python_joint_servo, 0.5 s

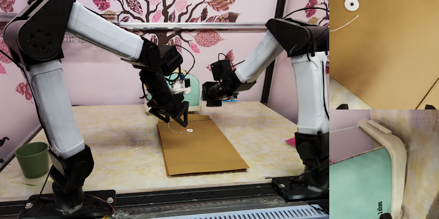R joints 21 107 57 20 6 100, 482 -140 109, 85 21 -49, -50 -1 -87, 0. L joints -50 82 58 -38 6 -3, 208 30 126, 24 -42 -88, -77 -64 10, 69. Camera -436 137 399, 93 -11 -34, -11 -99 0
right.servo_j([0.359, 1.867, 0.994, 0.356, 0.099, 1.750])
right.gripper.move(0.000)
left.servo_j([-0.876, 1.428, 1.018, -0.667, 0.106, -0.052])
left.gripper.move(0.069)

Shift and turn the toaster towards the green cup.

right.servo_j([0.112, 2.075, 1.192, 0.374, -0.272, 1.474])
left.servo_j([-0.210, 1.440, 0.846, -0.220, 0.691, -0.278])
left.gripper.move(0.070)
